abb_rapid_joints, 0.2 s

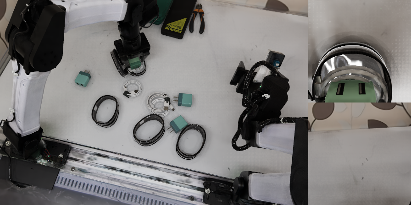R joints 3 84 14 54 7 3, 362 -296 107, 96 -5 -26, -6 -100 -3, 93. L joints -30 127 99 -63 1 -64, 364 93 29, -1 0 -100, 56 -83 -1, 48. Camera -85 -81 698, 42 10 -90, 22 -98 0
T_ROB_R: MoveAbsJ [3.3,84.0,14.0,53.9,6.6,3.0], vmax, fine, tool0;
T_ROB_R: g_MoveTo 93.4;
T_ROB_L: MoveAbsJ [-30.2,126.8,98.9,-63.4,0.8,-64.0], vmax, fine, tool0;
T_ROB_L: g_MoveTo 47.8;

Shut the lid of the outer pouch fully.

T_ROB_L: MoveAbsJ [-30.4,125.7,104.2,-70.1,0.8,-64.1], vmax, fine, tool0;
T_ROB_L: g_MoveTo 46.8;
